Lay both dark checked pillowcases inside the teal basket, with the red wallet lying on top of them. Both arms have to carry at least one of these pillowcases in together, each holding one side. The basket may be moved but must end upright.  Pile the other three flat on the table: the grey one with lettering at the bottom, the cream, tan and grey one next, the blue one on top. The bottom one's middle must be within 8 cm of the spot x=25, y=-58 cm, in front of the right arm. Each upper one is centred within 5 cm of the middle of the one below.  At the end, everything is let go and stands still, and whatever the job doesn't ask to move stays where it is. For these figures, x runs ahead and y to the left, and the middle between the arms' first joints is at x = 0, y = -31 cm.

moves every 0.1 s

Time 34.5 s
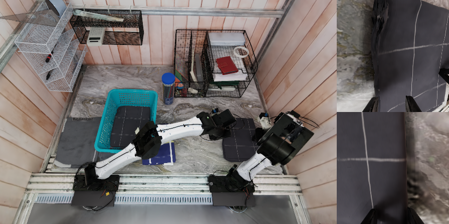C558 R617726348487597520599514496033 L576718349554582520584445498029

R500513500 L501507494
R500511500501501499466 L500507495
R500511499500501499466 L500506496
R500511498499501499487 L499505498
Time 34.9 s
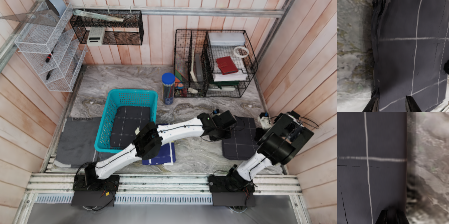C558 R618726349488597522599513496009 L576719348554582519584446496029

R498510496498501500492 L499503499
R498510496498501500492
R498510496498501500492
R498510496 L499506500
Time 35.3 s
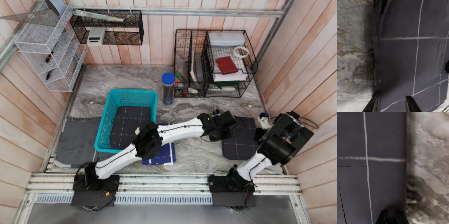C558 R618727349488597522599513496009 L576719348553582519584446496029

R498508496 L499512500
R498508496 L499518500
R498508496 L500521500
R498508496 L502517501
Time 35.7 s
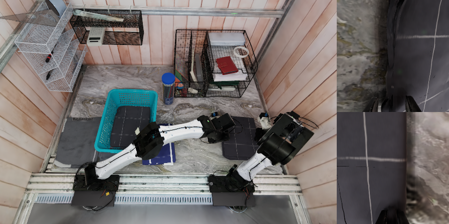C558 R618727349488597522599513496009 L575725348552584519585448496029

R498508496 L503513502
R498508495 L502512502
R498508495 L499515500
R498508496 L496515499499500501471
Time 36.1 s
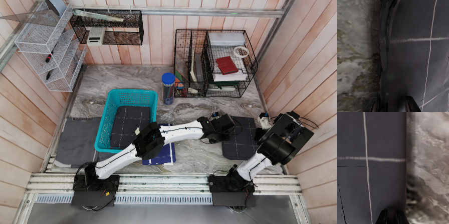C558 R618727349489597523599513495009 L577726348555581520583445496021

R497508495 L495515499499500502471
R495508494497500501492 L497511498499500501487
R495508493497500502492 L496511497498500502489
R495508493497500502492 L496511497498500502489
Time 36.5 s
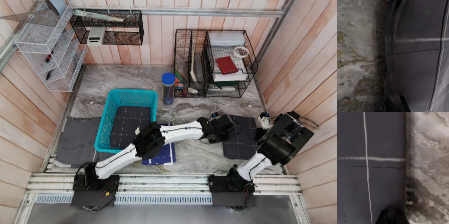C558 R619727349490597523599512495009 L577726349555581520583445495012

R495508493497500502492 L495511497498500502489
R494508494497499502492 L495511497498500503490
R494508494497499502492 L495511497498500503490
R494508494497499502492 L495511497498500503490
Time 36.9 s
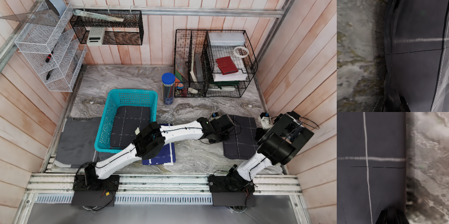C558 R619727349490597523599512495009 L577726349556581520583444495012

R494508494497500502492 L495511497498500503490
R494508494497500502492 L495510497498500503490
R494508493497500502492 L495510497498500503490
R494508493497500502492 L494510497498500503490
R494508493497500502492 L494510497498500503490
R494508494497499502492 L494510497498500503490
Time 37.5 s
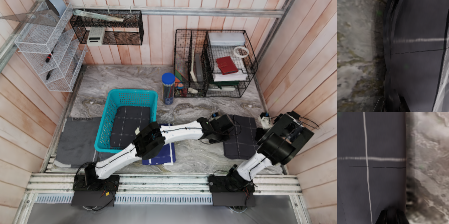C558 R619727349490597523599512495009 L577726349556580520582444495011

R494508494497499502492 L494510497498500504490
R494508494497499502492 L494510497498499504490
R494508493497500502492 L494510497498499504490
R494508493497500502492 L494510497498499504490
R494502494497500500492 L494509498498499504490
R494495495498500499492 L495508498499500503490
R494480497500500496492 L495505498
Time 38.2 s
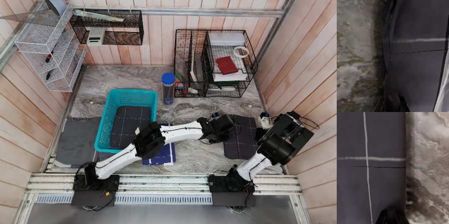C558 R619726349490597524599511495009 L578726349556580520582443495011

R494465499501500493492 L496503498
R488456500501500494492 L496489499500499501490
R482453500501500497492 L496475500500499500490
R472458500500500503492 L490458501
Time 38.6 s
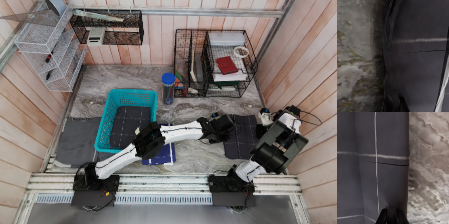C558 R616717349495597524600506496009 L577726349556580520582443496010

R465462500499500507492 L484442502501498501490
R458466502499500511492 L479423505502498500491
R453467504501499513492 L479405508503497497491
R447466506503500513492 L474397511505497495492
